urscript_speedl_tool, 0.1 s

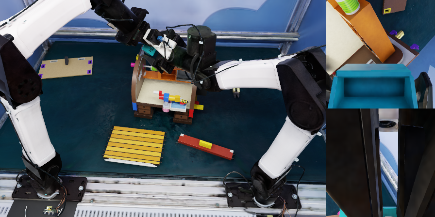R -33 426 651, -76 9 65, 48 -59 65, 72. L -41 398 634, 55 78 29, 49 -59 65, 10. Camera 686, 0 74 68, 100 0 0

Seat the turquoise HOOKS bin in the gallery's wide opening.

speedl(in_tool([0.006, -0.008, -0.147, 0.00, 0.00, 0.00]), a=5) # right
rq_move(62) # right
speedl(in_tool([0.000, 0.000, 0.000, 0.00, 0.00, 0.00]), a=5) # left
rq_move(255) # left
